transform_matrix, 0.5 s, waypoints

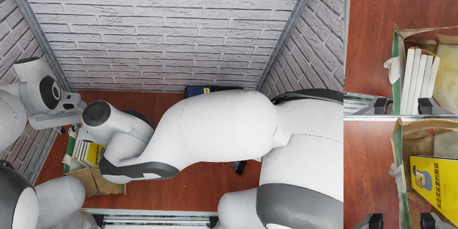R 255 155 264, 29 8 -96, 1 100 9, 39. L 300 343 273, -18 -10 -98, 20 -98 6, 33. Camera -115 -40 891, 63 -1 -78, 1 -100 3
right matrix: -0.958 0.013 0.285 0.255 0.037 0.996 0.078 0.155 -0.283 0.086 -0.955 0.264; gripper: 0.039
left matrix: 0.963 0.197 -0.185 0.300 0.181 -0.978 -0.101 0.343 -0.201 0.064 -0.978 0.273; gripper: 0.033

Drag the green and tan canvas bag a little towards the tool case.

right matrix: -0.980 0.043 0.195 0.276 0.052 0.998 0.042 0.065 -0.193 0.051 -0.980 0.314; gripper: 0.060
left matrix: 0.965 0.195 -0.176 0.312 0.186 -0.980 -0.068 0.359 -0.186 0.032 -0.982 0.315; gripper: 0.058
